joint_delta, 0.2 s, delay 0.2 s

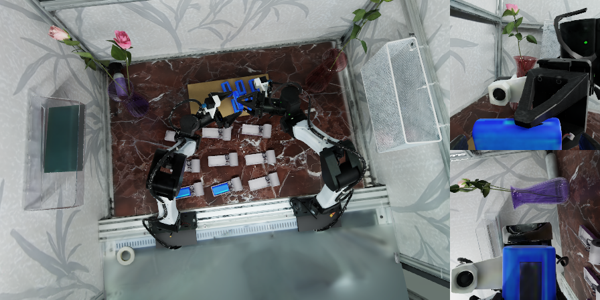R joints 18 112 64 37 -57 88, 424 -21 205, 26 96 -11, -14 -7 -99, 37. L joints -21 122 59 77 49 -16, 424 4 209, 32 -93 16, -95 -31 10, 85. Camera 108 72 1103, 16 -2 -99, -11 -99 0

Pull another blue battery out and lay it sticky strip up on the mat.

R491474522339503349463 L543435389508526500501
